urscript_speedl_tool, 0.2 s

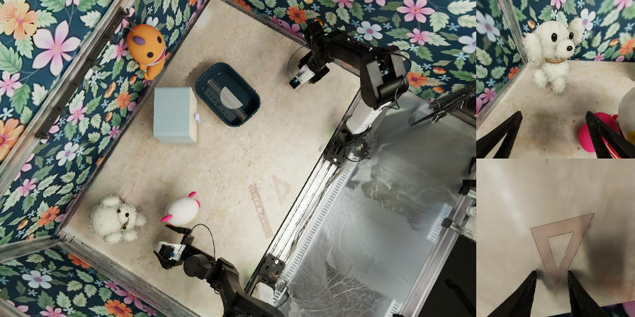R 267 1071 433, -8 99 -6, -66 -1 75, 45. L -258 987 -179, -88 29 38, 40 3 91, 92. Camera 1088, 0 99 10, 100 0 0

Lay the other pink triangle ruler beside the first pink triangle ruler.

speedl(in_tool([0.007, 0.002, -0.060, -0.01, -0.01, 0.00]), a=5) # right
rq_move(131) # right
speedl(in_tool([0.000, 0.000, 0.000, 0.00, 0.00, 0.00]), a=5) # left
rq_move(0) # left
